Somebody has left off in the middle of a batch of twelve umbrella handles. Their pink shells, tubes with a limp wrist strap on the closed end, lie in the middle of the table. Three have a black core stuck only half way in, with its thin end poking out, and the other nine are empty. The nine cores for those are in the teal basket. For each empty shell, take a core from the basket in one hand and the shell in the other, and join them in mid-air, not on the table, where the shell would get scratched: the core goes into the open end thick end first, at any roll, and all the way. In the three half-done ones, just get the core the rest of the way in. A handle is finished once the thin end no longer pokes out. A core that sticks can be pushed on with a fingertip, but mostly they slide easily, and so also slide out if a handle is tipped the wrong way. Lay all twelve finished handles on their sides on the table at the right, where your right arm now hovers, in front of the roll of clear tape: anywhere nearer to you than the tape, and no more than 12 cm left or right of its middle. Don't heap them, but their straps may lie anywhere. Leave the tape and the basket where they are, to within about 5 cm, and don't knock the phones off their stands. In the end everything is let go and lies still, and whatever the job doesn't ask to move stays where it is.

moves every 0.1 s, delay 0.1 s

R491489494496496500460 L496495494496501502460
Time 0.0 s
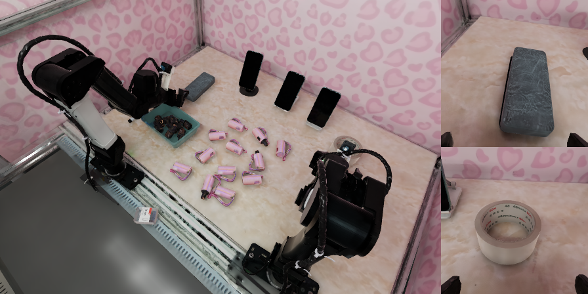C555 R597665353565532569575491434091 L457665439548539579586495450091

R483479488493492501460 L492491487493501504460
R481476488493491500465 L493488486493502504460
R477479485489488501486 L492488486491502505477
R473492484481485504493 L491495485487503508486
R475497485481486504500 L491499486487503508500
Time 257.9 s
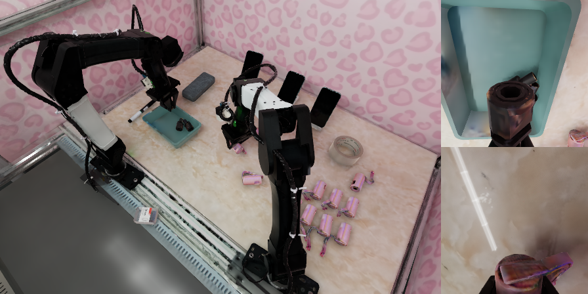C555 R510674375481598497582517555031 L457658403518598495566492575013

R500470504499527512490 L521481473498514486490
R500471503498527512490 L520482473498514486490
R500473501497527511490 L519484473499515486490
R500475500496527511490 L519485473498515486490
R500477499495526511490 L518486473498515486490
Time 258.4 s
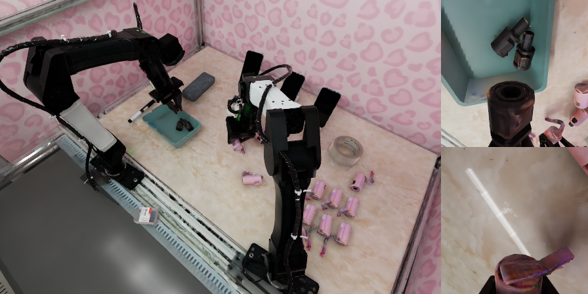C555 R511670375470595499592529525031 L464652394532594488576482563013

R501477499495526512490 L519486474498515486490
R502477499495526512490 L519486473498515486490
R502476499495526512490 L519485474498515485490
R501476500495526512490 L519485475499515485490
R501476501495525512490 L520484476499515484490
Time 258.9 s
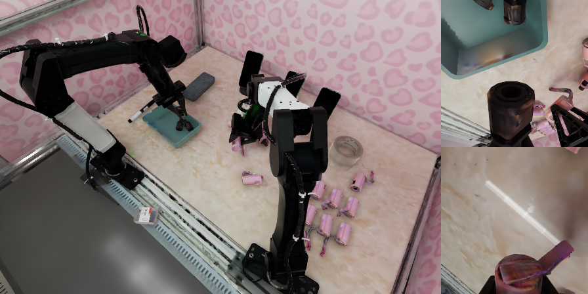C555 R512668373460592499591540491031 L470649385542588477582474550013

R502478501495525512490 L521484476499515484490
R502478501494524512490 L521484476499515483490
R503479501494524512490 L520484476499515483490
R503479502494524512490 L520483475499515483490
R503480501494524512490 L521481475499515483490
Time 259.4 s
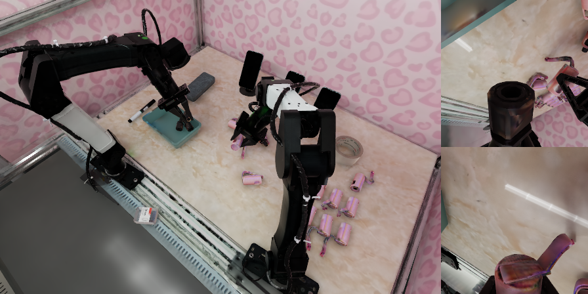C555 R513666372450586501579546460031 L476645377549580466585463537013

R503480501493523512490 L522481475498515482490
R503481501493523512490 L522481475498515482490
R503481501493523513490 L522481474498515482490
R504482499492522513490 L522481473498516482490
R504481500492522513490 L523481473498516483490
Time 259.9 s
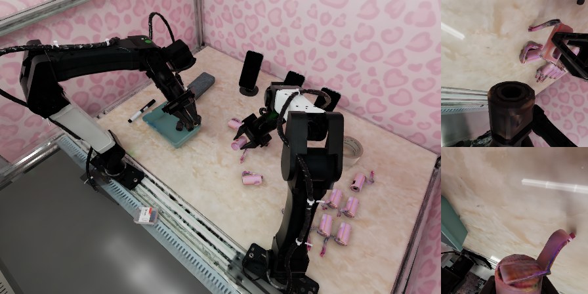C555 R515666370441580504557546432031 L482640368555570454584451524013

R503480500492522513490 L524481473497515483490
R503480499491521513490 L526481473497515483490
R501478499491521513490 L530481472497515482490
R501478499490520513490 L533481472497515481490
R499478498491519513490 L536489477498513482490
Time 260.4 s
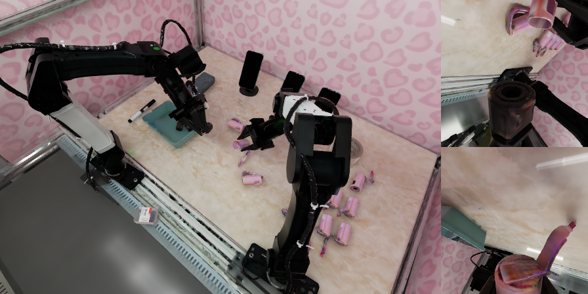C555 R516665368432573508531538413031 L489638357554561441580440512013

R498478498492517512490 L536494484498510483490
R497478499494514510490 L533498489498507486490
R498479501498510508490 L525496492499505488490
R495478501500507506490 L516494494499503491490
R493478499501506505490 L509492495499502493490
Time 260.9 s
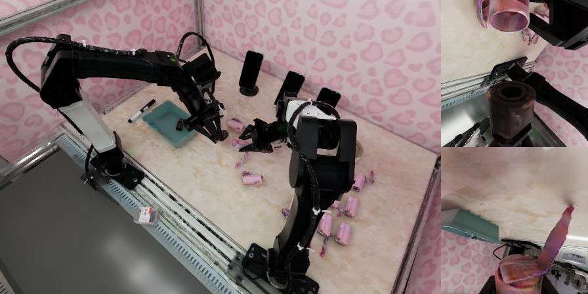C555 R515663366426567511511528405031 L499639353554553435573432505013

R492477498502504504490 L506493495498502495490
R492477498502504503490 L505494495498502496490
R491478498503503503490 L504494495498502496490
R490480497502502503490 L504496496499501497490
R490481497502501503490 L502497497
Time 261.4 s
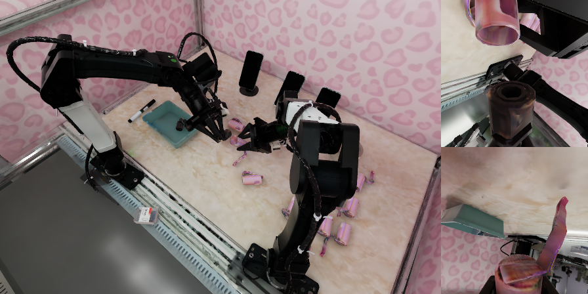C555 R513660365425565513504525403031 L501638352555551434570429504013

R491481498503501502490 L501499498
R493483499504501502490
R496484499504501502490
R498485501504500502490
R498486501504500501490
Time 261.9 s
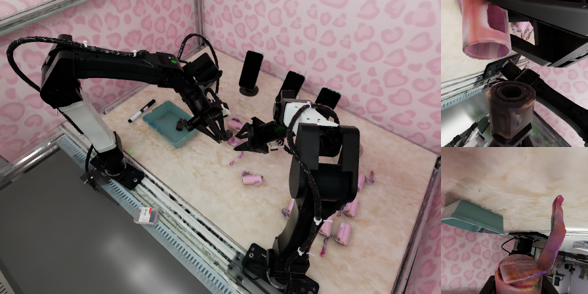C555 R511658364425565514503524403031 L501638352556550433569428504013

R498486501505500501490
R498487501504500501490
R498488501504500501490
R498492500503499501490
R499496500
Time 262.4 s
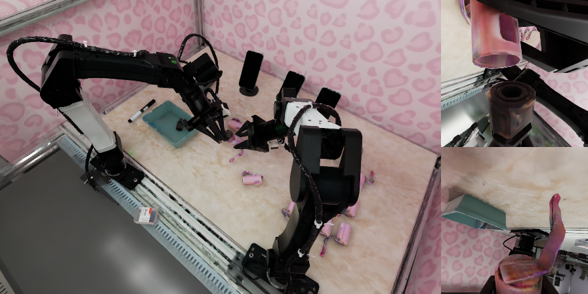C555 R511656364424564516502526404031 L501638352556550433569428504013

hold
hold
hold
R500494495502499502490
R500488490503498504490
R498487489503498504490
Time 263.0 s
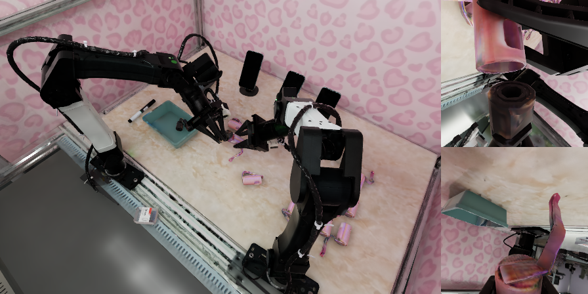C555 R510654364423562516502528404031 L501638352556550433569428504013

R496488490501499503490
R496492494
R496493496
R494492498 L500503502
R493489500 L500503502
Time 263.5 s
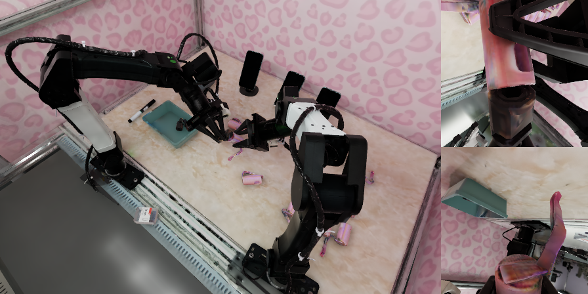C555 R509651362422560517503530405031 L501637351556549433569427504013

R494488502 L500503502
R494486505 L501503502
R494485507503498501490 L501503502
R494485508505496501490 L501503502
R492484510511492500490 L501503502
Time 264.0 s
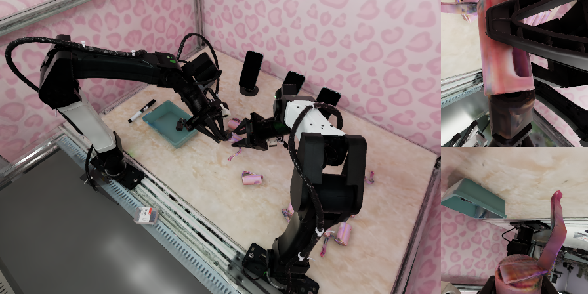C555 R509650362423562516503529404031 L501636351556548432568427504013

R491483511516488500490 L500504502
R491486509520485500490 L500504502
R490486509522483500490 L500505502
R489485506524482500490 L500505501
R488486504524481500490 L500505502
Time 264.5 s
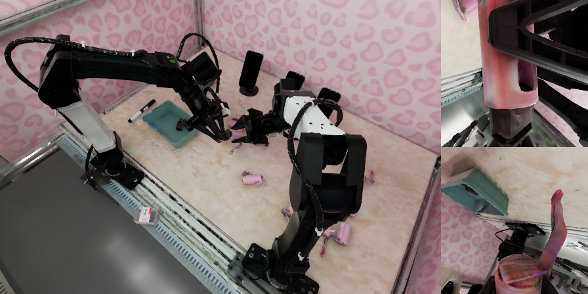C555 R508648364425563517517544412031 L501636351556548432568427504013

R488487500524481500490 L500504502
R488487497524481500490 L501503502
R491488496519485501490 L501502501
R491489494515488501490
R492491492511491501490
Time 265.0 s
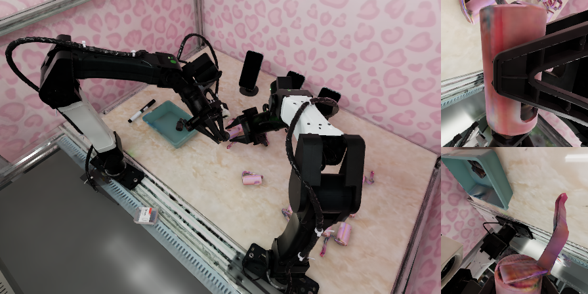C555 R506646365423562517534563430031 L501638351555550433570428504013

R494492493508494501490
R496494495505496501490 L500498499
R499496498503498501490 L500497498
R499497499503499501490 L500497498
R499497499502499501490 L500497498
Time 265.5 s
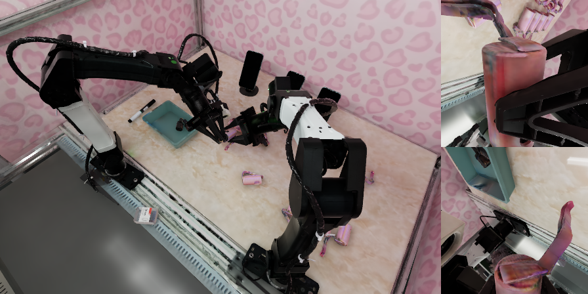C555 R504645363422561517538567436031 L501638351556551434570429504013

R499497499 L500497498
R499497500 L500498499
R499498500 L500498499
R499498500 L500498499
R499498500 L500498499
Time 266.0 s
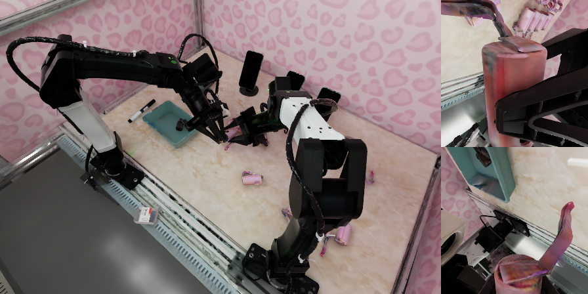C555 R504645363422560517539567437031 L501638351555550434570428504013

R499498500
hold
L500499500500501499516
L500499500500500499516
L500499500500500499514
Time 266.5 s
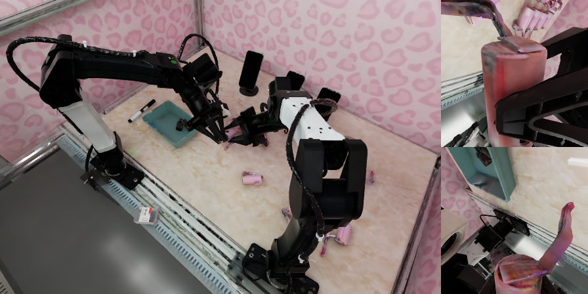C555 R504644363422560517538568437031 L501638351555550433570428504021

hold
R501502501
R501502501
R501502501 L492493501
R501502501 L485486501
R515497501497503501490 L475481507502499500500
R530494500493507501490 L467478512503498500500
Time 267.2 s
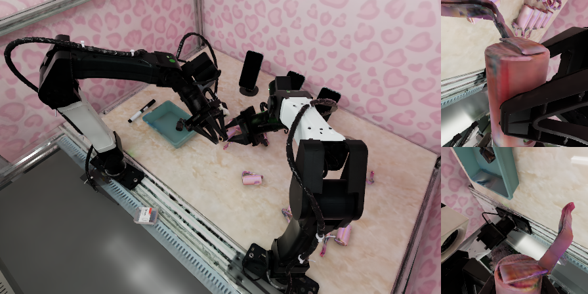C555 R503643363421559517538569438031 L499636352556550434569428505028

R530493500493506501490 L472482510
R537496499490509502490 L474490513505499500500
R537503495486509503490 L474498515507498500500
R535507493485509504490 L476501517508498500500
R539511492483511505490 L473507520511496500500
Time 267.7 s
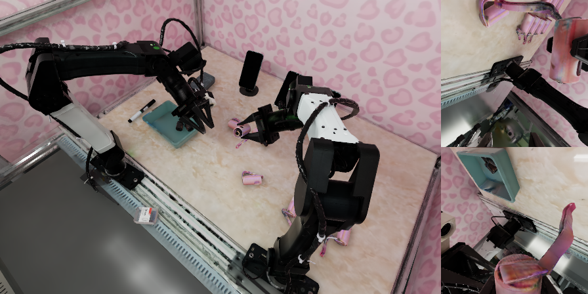C555 R517640362421557522526565429031 L490633360560553440569427505028

R540512491482513507490 L470516522513495502500
R530510493484510506490 L475516517511496503500
R531510493484511508490 L475517519512496504500
R532509493483512510490 L474518522514496505500
R536509492482514512490 L469522528516494507500
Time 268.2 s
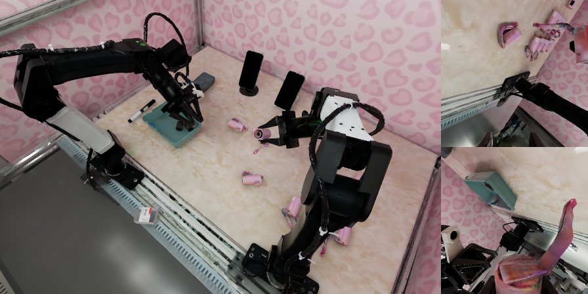C555 R530642361421555527511556418031 L482637368563560451569428501028

R538509492482516512490 L467523529517494508500
R531508492485513511490 L467524529517496509500
R524506493486511511490 L466525529517496510500
R514505494489506509490 L475518519512498508500
R512506495492502503490 L474518519512499509500
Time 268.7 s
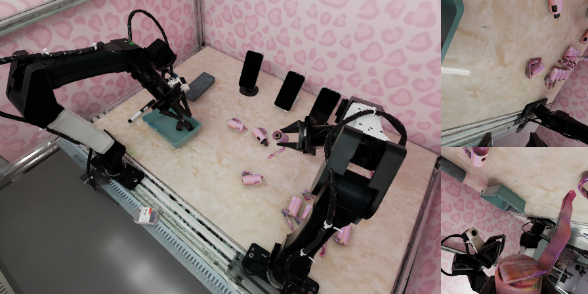C555 R543644359420549535489545411031 L472645380562572469574433495028

R511505495495499498490 L473518522512499510500
R510505495496498497490 L475516518510499509500
R518509493496496493490 L474518519509500510500
R524513491496494488490 L472520521509500512500
R522514490495495489490 L476518517507500510500
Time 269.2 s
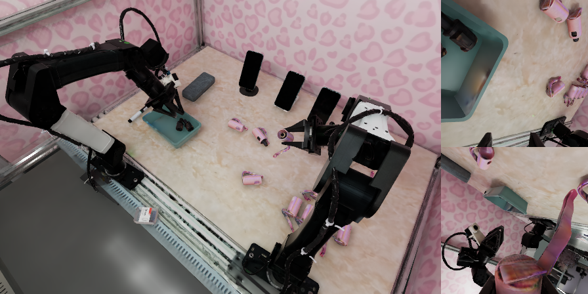C555 R547643360421550536491548413031 L465650389558580481580440490028

R526516488496493486490 L474523518506501511500
R529517486496491483490 L473526519506501512500
R526516487496492486490 L478522516504501510500
R529517486496491484490 L483528512505502510500
R532518484495489482490 L487535510505502509500
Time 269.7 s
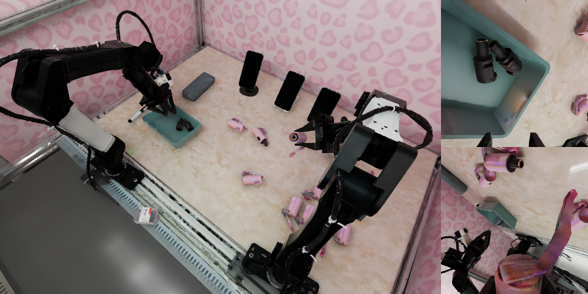C555 R557644359430563534508554416031 L456659397548587488586450488028

R526517486494491485490 L489529507504501507500
R529517485495490484490 L492518506503501505500
R531518483495490482490 L496504507504501503500
R539518484496488479490 L497501505503501502500
R544519483496487477490 L497501503502500502500
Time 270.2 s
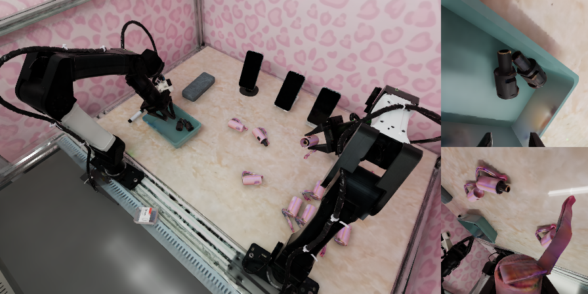C555 R566646357440574531526555420031 L454666398544589489588455486028

R547520483494486476490 L497501502
R547521482492485476490 L497501501
R549521482491484476490 L497501500
R550520481490484476490
R552522480488484478490
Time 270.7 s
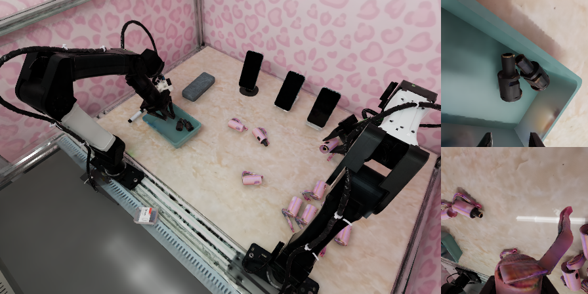C555 R581648355460588526553545428031 L454666399543590491589456485028

R554524479486484479490
R542523481486488485490
R536531480483488488490
R532538480480487489490
R527534482482489491490
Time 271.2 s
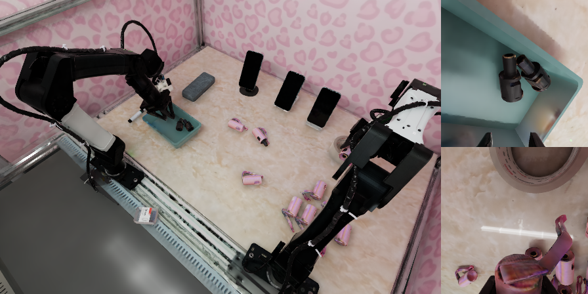C555 R596654353476596515572528436031 L454666399543590491589456485028

R522541483482489490490
R517543484484489488490
R514537486486491490490
R509539488490492489490
R510535491494493487490
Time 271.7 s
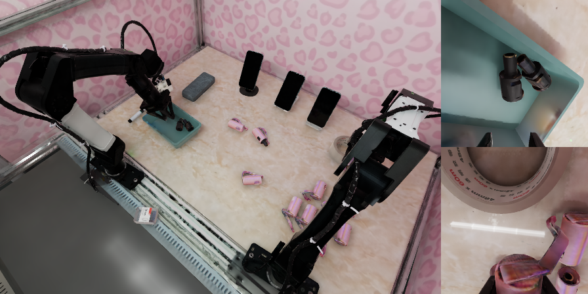C555 R601666351485599501581513442031 L454666399543590491589456485028

R508535490496495487490
R511518494498496488490
R514508499501498488490
R514506499502499489490
R510509495500499491490
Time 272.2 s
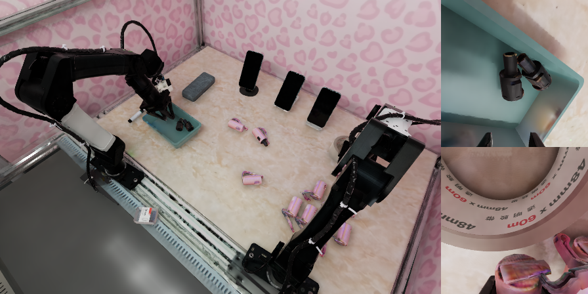C555 R601677350493600501584507447031 L453666399543590491589456485028

R508509493499500493490
R508509493498500493490
R508508493499500493490
R507507493499500493490
R507507493499500494490
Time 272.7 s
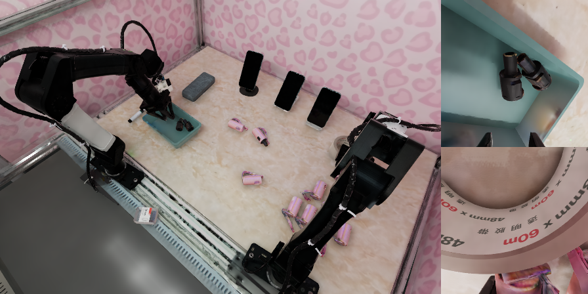C555 R601681350496600505585506448031 L453666399543590491589456485028

R508504493498501494490
R507502493497501495490
R507500492496501495490
R506500491496501496490
R505500490495501496490
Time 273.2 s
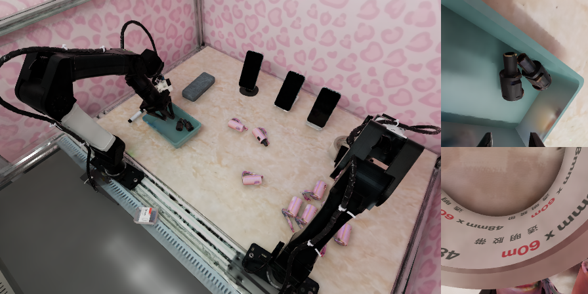C555 R602682351498600508585505448031 L453666399543590491589456485028

R504500490495501497490
R504500491496501497490
R503500493497501498490
R501500494
R500500496
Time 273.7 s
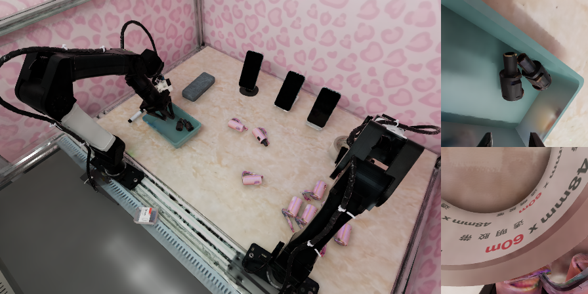C555 R603682349502600505585501448031 L453666399543590491589456485028

R500500498
hold
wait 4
R500498501500500501514
R500496501500500501509
R499478501500500501508
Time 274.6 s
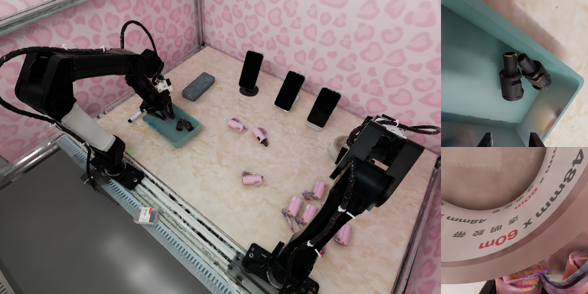C555 R603682348502600503585500448041 L453666399543590491589456485028

R499460503
R485450503501506500500
R468449500501511500500
R453467496500515502500
R447485495499516503500
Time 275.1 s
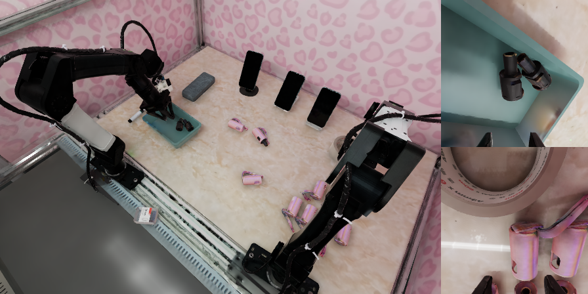C555 R599667349503600506582500443040 L453666399543590491589456485028

R449502492497517505500
R452509492496519505500
R455508496498521504500
R456505498499521502500
R456502499500522501500
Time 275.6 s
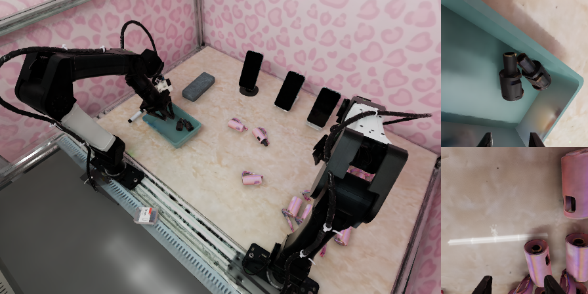C555 R579665346500600502571501430040 L453666399543590491589456485028

R457502500501523501500
R460504500500522501500
R460505499500522501500
R458505500500523501500
R459505499500522501500
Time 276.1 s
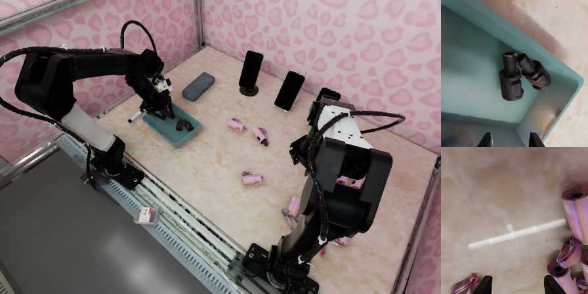C555 R559665345499600501552501415040 L454666399543590491589456485028

R458504499500523500500
R458505499499523500500
R458505498499523500500
R458505498499522500500
R459505497499522500500
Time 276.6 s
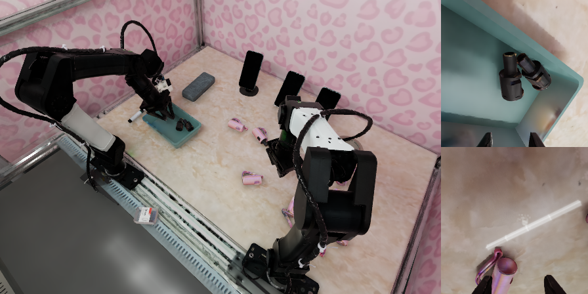C555 R543666345499600501535501406040 L454666399543590491589456485028

R461505497499520499500
R473505497499516499500
R478505497499514499500
R482505498499512499500
R482506498498510499500
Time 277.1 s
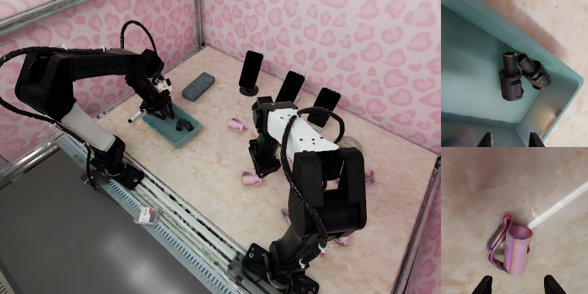C555 R529666344499600501517501402040 L454666399543590491589456485028

R483506498498508499500
R487506499498507499500
R489506500498506499500
R490506500498505498500
R490506501498504498500
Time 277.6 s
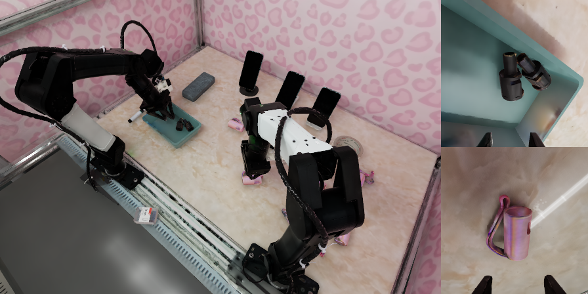C555 R523666343499600501511501401040 L454666399543590491589456485028

R490506501498504498500
R491506502498504498500
R494506503498503498500
R497506503
R499505504
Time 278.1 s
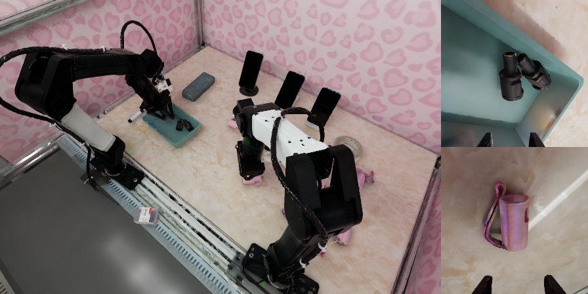C555 R520666342499600500507500400040 L454666399543590491589456485028

R499505503
R499505503
R499505503
R500505503
R501503502
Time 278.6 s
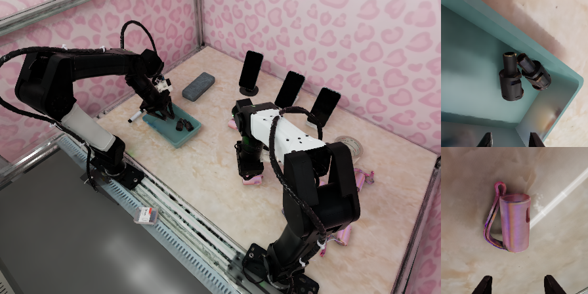C555 R520667343500600499507499400040 L454666399543590491589456485028

hold
hold
hold
hold
hold
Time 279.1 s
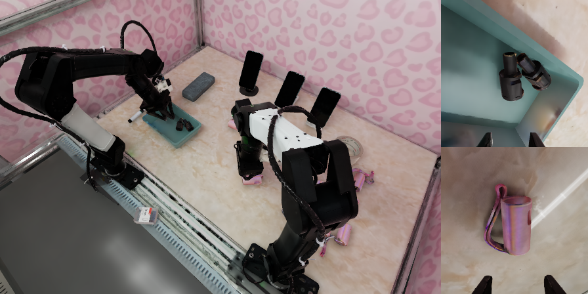C555 R520667343501600499507499400040 L454666399543590491589456485028

hold
L508507502500499507506
L515515503501498513506
L517523505502497517500
L514523510505495516500
L508518514507493513500
L506515515507493508500
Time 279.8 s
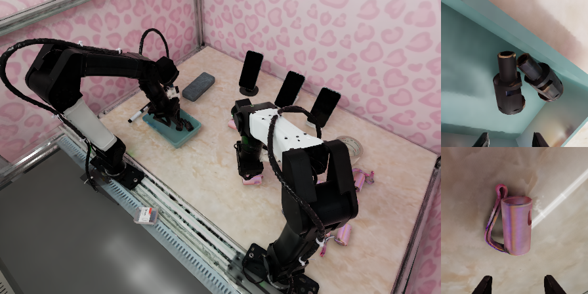C555 R520667343501600499507499400040 L458673396529595488594469485033

L505514512506495505500
L504514510504497504500
L503514505503498503500
L502514503502499503500
L502514502502499503500
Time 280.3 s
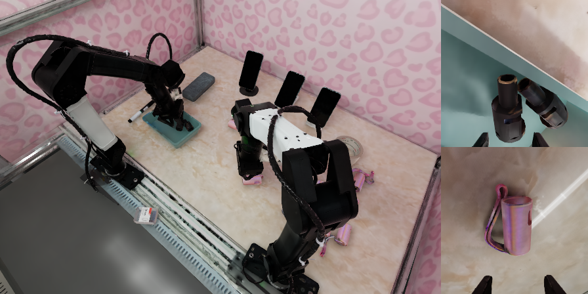C555 R520667343501600499507499400040 L460677399527596494595473488033

L503514503501500503500
L502513503
L501510503
L500507502
L500505501
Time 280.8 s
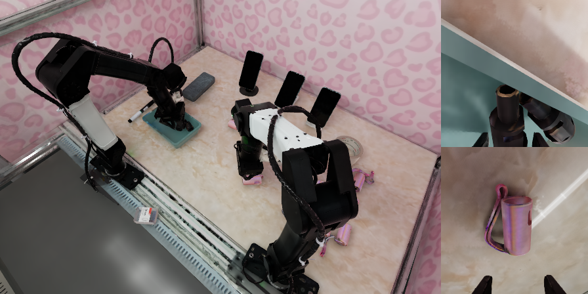C555 R520667343501600499507499400040 L460680399526596494596473488033

L500505501
L499505500
L499503500
hold
hold
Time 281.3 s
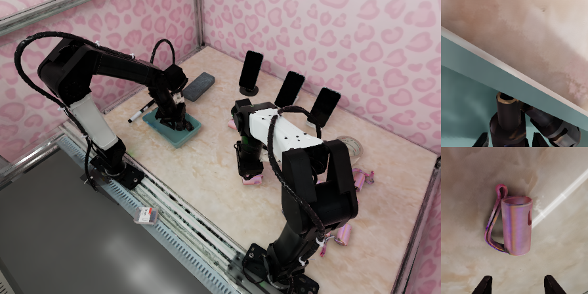C555 R520667343501600499507499400040 L460681399524597495596475488033

hold
L500500500500500500466
L500500500500500500466
L500500500500500500475
L500500499500500500475
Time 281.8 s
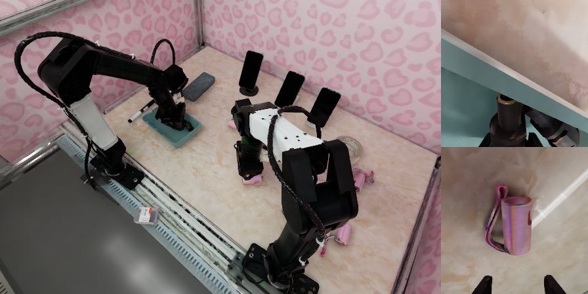C555 R520667343501600499507499400040 L460681400524597495596476488025

L500500499500500500475
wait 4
L500487500500498500490
L500473500500496500490
L500471500500489501490
L502470502501482501490
L501477502501477501490
L499482501500473501490
